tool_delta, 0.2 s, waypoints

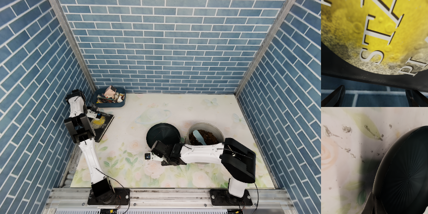R 31 842 345, -18 87 45, -6 -47 88, 3. L -511 864 593, -21 98 2, 0 2 -100, 92. Camera 889, 1 77 64, 100 -2 0

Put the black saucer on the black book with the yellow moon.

R508515488493502501497 L559530498496543498501
